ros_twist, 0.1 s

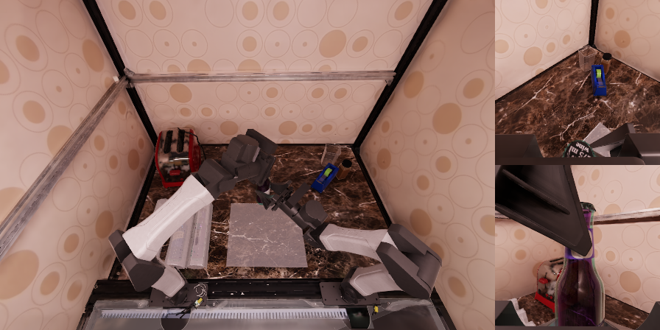R 302 2 229, 67 71 22, 72 -69 0, 46. L 299 3 326, 62 -61 -50, -71 -71 -1, 27. Camera -125 62 876, 64 -1 -77, -1 -100 0

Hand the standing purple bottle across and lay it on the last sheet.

right_twist: {linear: {x: 0.005, y: -0.007, z: -0.001}, angular: {x: 0.00, y: 0.00, z: 0.00}}
right_gripper: {position: 0.025}
left_twist: {linear: {x: -0.004, y: 0.005, z: 0.011}, angular: {x: 0.00, y: 0.00, z: 0.00}}
left_gripper: {position: 0.042}
